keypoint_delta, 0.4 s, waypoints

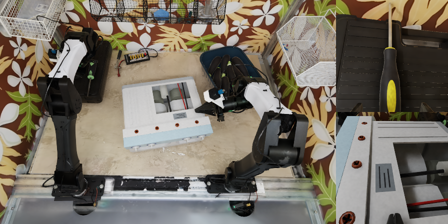R 126 653 361, -93 37 -4, -5 -3 100, 0. L -434 699 596, -67 74 10, -3 -15 99, 55. Camera 834, 1 88 48, 100 -1 0

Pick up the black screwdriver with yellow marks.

R501510497508514494507515494 L476543503500501493498498512
